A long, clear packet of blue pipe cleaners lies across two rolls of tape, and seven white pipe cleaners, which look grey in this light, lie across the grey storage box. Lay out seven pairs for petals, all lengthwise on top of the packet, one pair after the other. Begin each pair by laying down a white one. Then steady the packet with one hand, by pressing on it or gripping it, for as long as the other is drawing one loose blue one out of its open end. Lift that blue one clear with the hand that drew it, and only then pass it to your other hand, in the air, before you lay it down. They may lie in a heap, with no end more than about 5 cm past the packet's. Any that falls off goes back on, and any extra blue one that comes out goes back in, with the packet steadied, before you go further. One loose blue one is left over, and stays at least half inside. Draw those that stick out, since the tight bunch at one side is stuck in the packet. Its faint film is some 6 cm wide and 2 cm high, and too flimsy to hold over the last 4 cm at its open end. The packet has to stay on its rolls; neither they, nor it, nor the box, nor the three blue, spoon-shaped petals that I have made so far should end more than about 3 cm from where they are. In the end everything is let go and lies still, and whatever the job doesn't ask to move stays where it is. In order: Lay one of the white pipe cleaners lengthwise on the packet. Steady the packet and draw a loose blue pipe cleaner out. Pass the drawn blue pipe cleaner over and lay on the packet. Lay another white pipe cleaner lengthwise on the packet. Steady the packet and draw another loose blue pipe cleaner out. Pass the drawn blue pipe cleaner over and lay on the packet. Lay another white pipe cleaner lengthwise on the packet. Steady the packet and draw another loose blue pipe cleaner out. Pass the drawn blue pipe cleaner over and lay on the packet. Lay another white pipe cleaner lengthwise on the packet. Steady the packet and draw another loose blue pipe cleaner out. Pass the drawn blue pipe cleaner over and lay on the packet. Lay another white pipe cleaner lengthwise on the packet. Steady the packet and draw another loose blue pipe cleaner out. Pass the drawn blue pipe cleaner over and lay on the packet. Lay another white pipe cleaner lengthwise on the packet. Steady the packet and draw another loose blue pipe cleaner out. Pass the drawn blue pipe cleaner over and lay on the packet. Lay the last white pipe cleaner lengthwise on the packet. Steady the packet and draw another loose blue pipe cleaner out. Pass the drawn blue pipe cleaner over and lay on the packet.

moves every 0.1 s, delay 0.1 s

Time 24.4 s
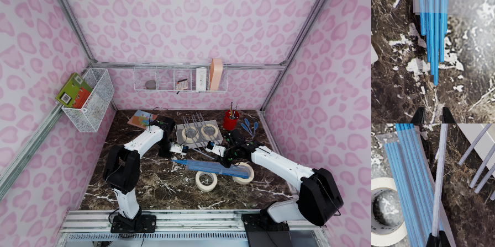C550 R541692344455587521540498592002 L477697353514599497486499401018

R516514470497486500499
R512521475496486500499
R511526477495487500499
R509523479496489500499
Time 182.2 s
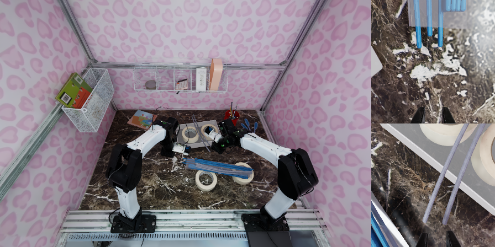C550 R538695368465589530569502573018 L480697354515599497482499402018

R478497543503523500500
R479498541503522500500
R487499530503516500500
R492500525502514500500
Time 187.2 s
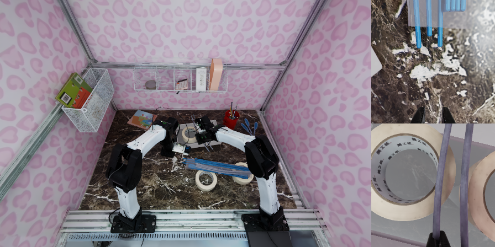C550 R523707389481588544592500540002 L480697354514599496482499402018

R508447488500481501499
R514449477501478502499
R520455471503478502499
R523470464503479502499
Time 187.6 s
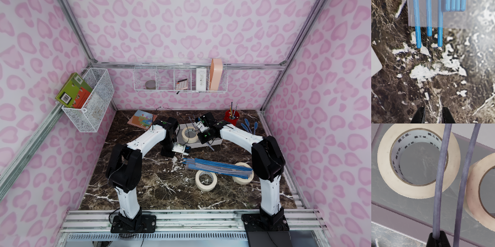C550 R527696384473588539583500556002 L480697354514599496482499402018

R524485459501479501499
R522490461501479501499
R522489463503479502499
R512485477504484503499
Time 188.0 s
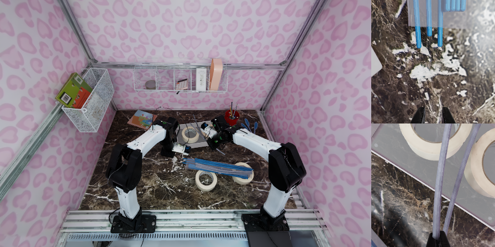C550 R535696372469590531573501569002 L480697354514599496482499402018

R512485477504484504499
R514486474504483504499
R521490464503481503499
R514488475503486503499
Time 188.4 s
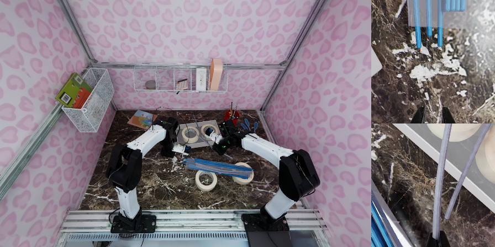C550 R543696362463589527560501580002 L480697354514599496482499402018

R513488474503485503499
R515491470502483503499
R522494460501481502499
R515492470501485502499
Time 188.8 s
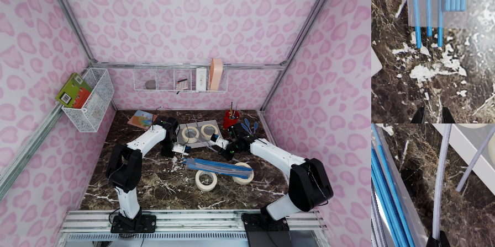C550 R548695355459588523551501586002 L480697354514599496482499402018

R513492469501484503499
R515494465500483503499
R520496460500482503499
R515494467500485502499
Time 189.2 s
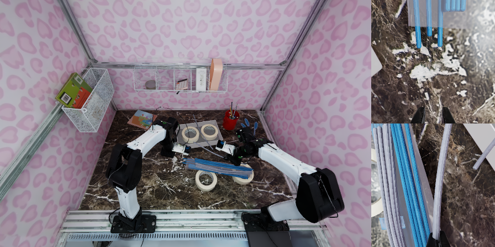C550 R554694347456588519538500592002 L480697354514599496482499402018

R509498471500484502499
R507503474499484503499
R507507474498484503499
R507505478499486503499
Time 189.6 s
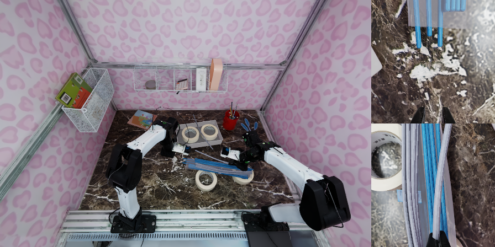C550 R559696340454588513526500597002 L480697354514599496482499402018

R503501482500488503499
R501501485500490503499
R500502488500492503499
R499503490499494503499
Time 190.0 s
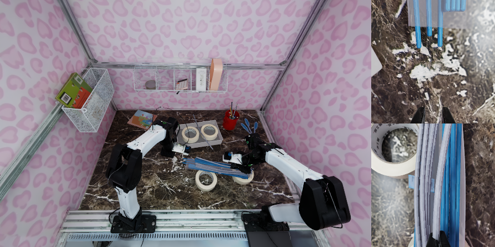C550 R561698336453588508514499599002 L480697354514599496482499402018

R499505491499495503499
R499505492498495503499
R499504494498496503499
R498501495499498503499
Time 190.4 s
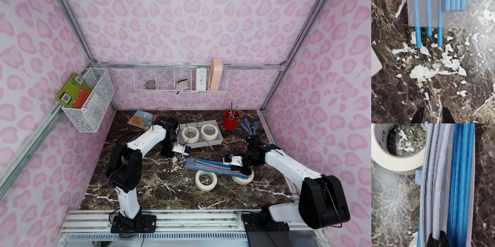C550 R561701335453588505510499600002 L480697354514599496482499402018

R498499496499499503499
R497498495499499503499
R497497496499499503499
R497497496499499503499
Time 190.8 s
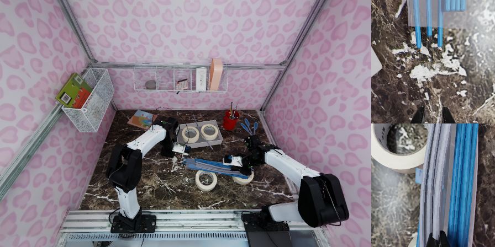C550 R561701335453588505509499600002 L480697354514599496482499402018

R497497495499499503499
R498497495499500503499
R499497496
R500497497
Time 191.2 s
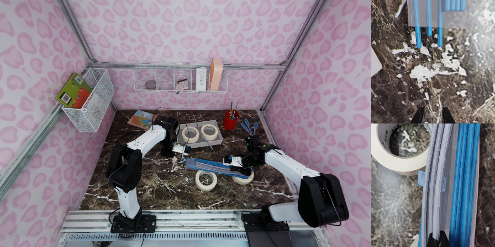C550 R560701334451587504509500600002 L480697354514599496482499402018

R500497498
R500498499
hold
hold
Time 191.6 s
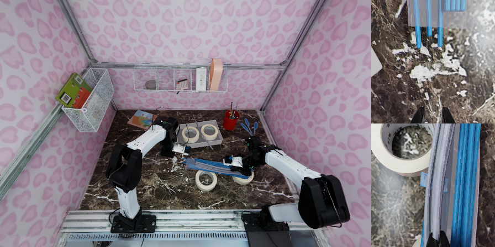C550 R560700334450587504509500600002 L480697354514599496482499402018

hold
hold
R501500501500500500514
R501500501500500500513
R500500500500500500509
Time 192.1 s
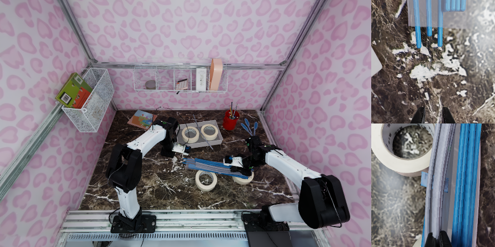C550 R561700334450587504509500600014 L480697354514599496482499402018

R500500500
hold
hold
R500498501500501500500 L505502501
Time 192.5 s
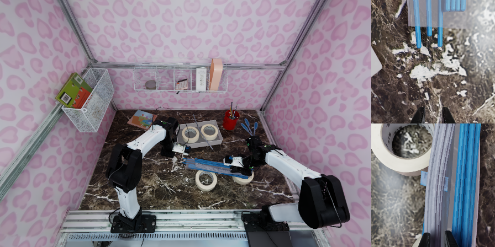C550 R561700334450587504509500600014 L480697354514599496482499402018

R500495502500502500500 L510504501
R500494504500504500500 L514506502
R501493508500505500500 L517506504
R501494511500506500540 L520505506
R502494514501506500540 L521504507
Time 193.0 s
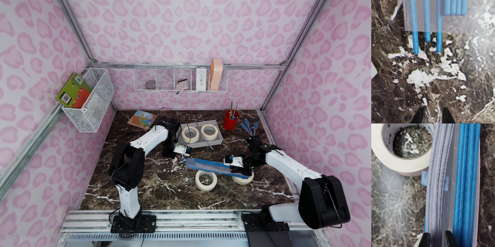C550 R561700334450587504510501599024 L482700354513599494482496402018

R502496514501506500540 L520504508503500499500
R502498515500507499536 L520505507
R502503514500505499526 L521505507
R502507513501504499509 L521505507
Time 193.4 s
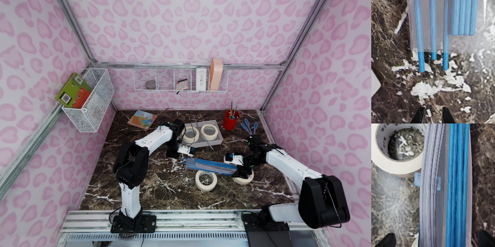C550 R561699336450587506515502599089 L488702354513599494481497402018

R502510511502503499500 L520507507503499499500
R502513509502503499500 L518508507503499499500
R502516506 L515510506503499499500
R502518504 L513510506503499499500
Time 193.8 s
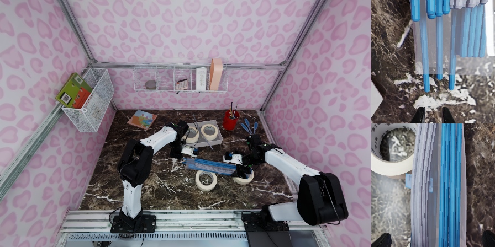C550 R561702337450586507515501599089 L492705355514599494481497402018

R502514505 L511508506503499499500
R502512505 L508508504
R502512505 L507509502
R502513504 L506511501
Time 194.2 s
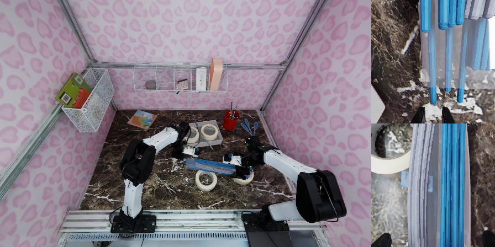C550 R561705338450586508516500599089 L494707357515599496482499402018

R502512503 L505511499
R502509504 L505512499
R502506504 L504511499
R502506503 L504509499
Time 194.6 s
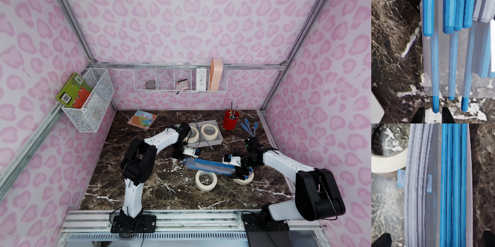C550 R561706338450586508516500599089 L494709357515599496482499402018

R502506502 L504507499
R502506502 L504505499
R503505501 L503504499
R502503501499501499468 L503504498
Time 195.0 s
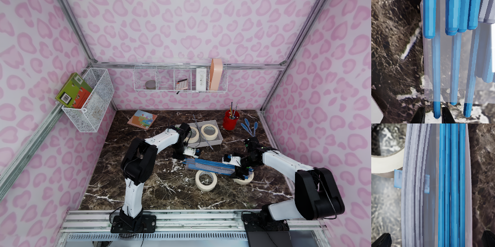C550 R561707338450586508517500599089 L494710357515599496482499402018

R502502501500501499468 L503504498
R502501501500501499483 L502504498
R502501500500500499494 L501502499
R502501500500500499494
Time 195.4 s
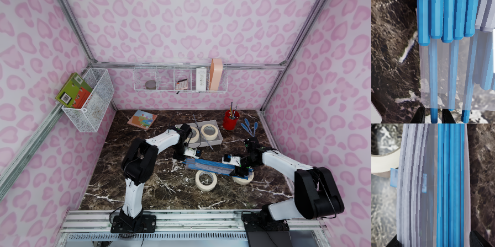C550 R561707338450586508517500599063 L495711356515599497482499402018

R502501500500500499494
R502501500500500499504
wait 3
L500500500500500500482
L500500500500500500482
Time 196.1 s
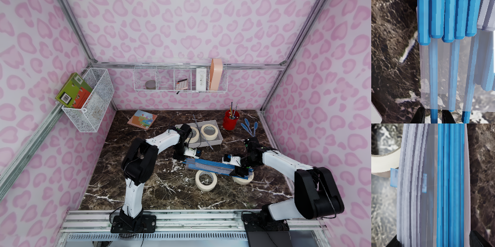C550 R561707338450586508517500598063 L495711356514599497482499402005

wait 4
L500496498499500500498
L499493497498501499498
L491493497496502500498
L484493498493503500498
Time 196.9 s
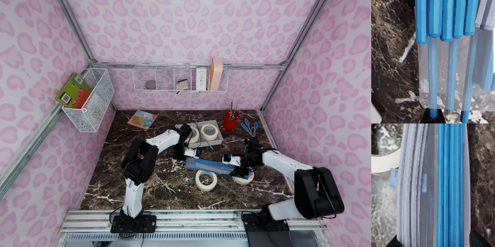C550 R561707338450586508517500598063 L495711356514599496482499402003

L471493501492503500498
L461493506492503500498
L470494504494503499498
L471493503495504499498
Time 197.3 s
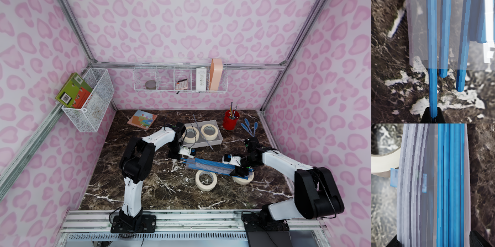C550 R561707338450586508518500598063 L486711357513599490482492402003

L469493503494504499498
L471494503495504499498
L465494505494503499498
L461494505494503499498
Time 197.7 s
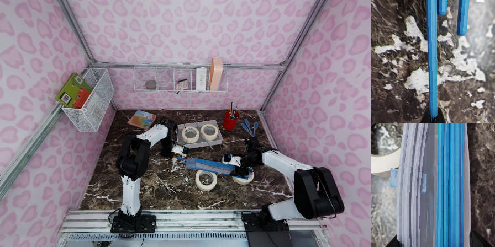C550 R561707338450586508518500598063 L475711358511598485482487403003

L467493504494503499498
L464493504494503499498
L462493503493504500498
L467494501494504500498
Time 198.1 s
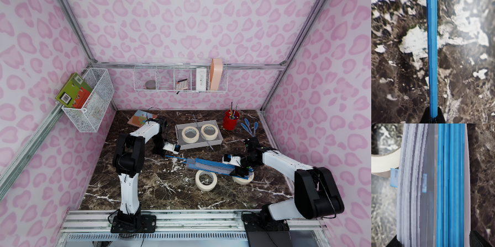C550 R561707338450586508518500598063 L464710361512597480482482403003

L462494502494504500498
L460494502493504500498
L465494503494504500498
L462494503496503500498
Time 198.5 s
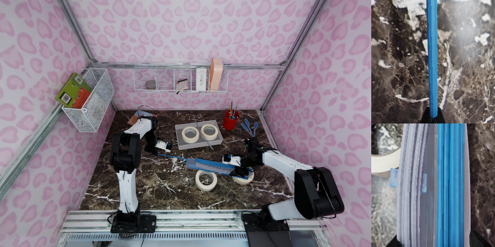C550 R561707338450586508518500598063 L453711363511596476482479404003

L460494501497503500498
L466493501497504499498
L462494502497503499498
L460494502497504499498
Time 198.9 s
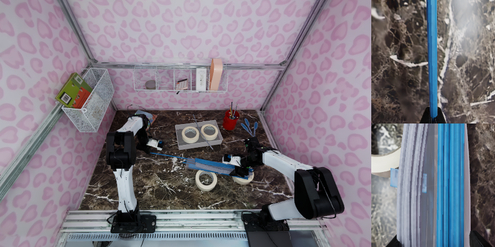C550 R561707338450586508518500598063 L440710366511596475482478404003

L465494499497503499498
L462494499497503499498
L461494499497503499498
L466494500497503499498
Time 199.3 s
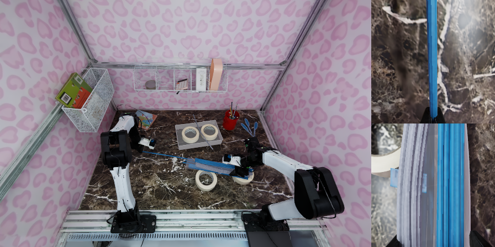C550 R561707338450586508517500598063 L430710368511596475482478404003

L468492499497502499498
L472490499497501498498
L484479498501501497498
L493469497504500497498
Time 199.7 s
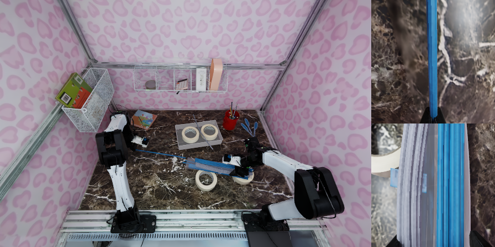C550 R561707338450586508517500598063 L419710371512597477483479404003

L505459497506501497498
L512448501510502497498
L520444506513501496498
L528445509514501496498
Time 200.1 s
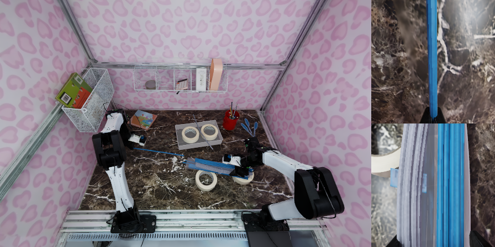C550 R561707338450586508517500598063 L419704371512597481484483403003

L525459507510501496498
L517472502505500496498
L507480499503499497498
L504483497502499497498
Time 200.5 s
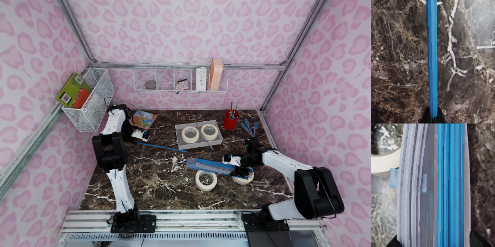C550 R561707338450586508517500598063 L425696374513599489481492402003

L503484497502499498498
L502484497502499498498
L502484498
L501486499
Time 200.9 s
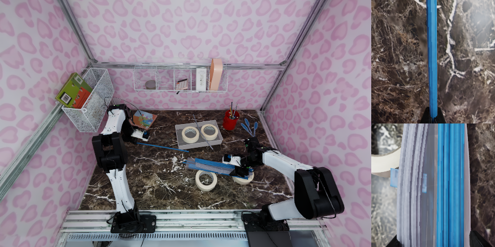C550 R561707338450586508517500598063 L426695373514598489481492402003

L501491500
L501498500
L500502500
L499503500
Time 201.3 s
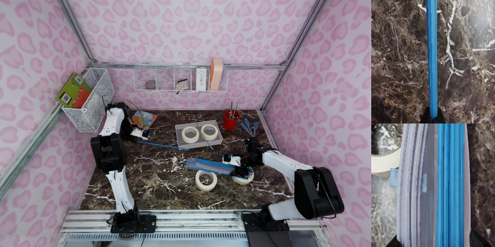C550 R561707338450586508517500598063 L426691373515598492481494402003

L499503500
L499503500
L500503500
L500503500
L500503500
L500503500
L500503500
R500500500500500500527 L500503500
R500500500500500500527 L499503500
R498498501500500501516 L499503500
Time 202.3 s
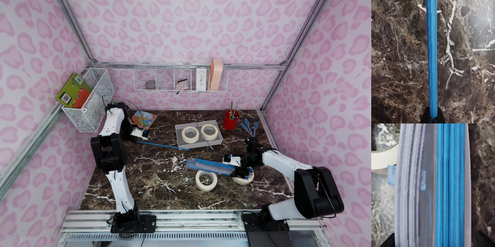C550 R562708338453588507517501598081 L426691373515598491481494402003

R495494503502500503500 L500502501
R495494504502500504500
R495494504502500504500
R495487504502500503500 L506502501501499500498
R495480504502500503500 L513502501502498500498
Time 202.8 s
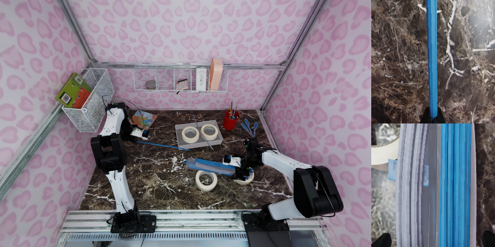C550 R562709337453588506517502598089 L426691373515598492482494402003

R496468504502500503500 L525501499502497500498
R496459505503500503500 L537495498504497500498
R497461507 L545489498506498500498
R499468507 L547486497507497499498
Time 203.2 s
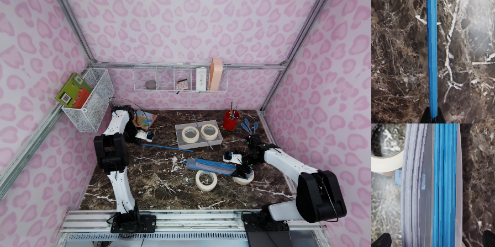C550 R562701339452587509517499598089 L433695371515598489483492402003

R500474508 L546487497506496499498
R500483505 L531490499505496499498
R501489510 L532491499504497499498
R502494515497500501500 L535492497504497498498
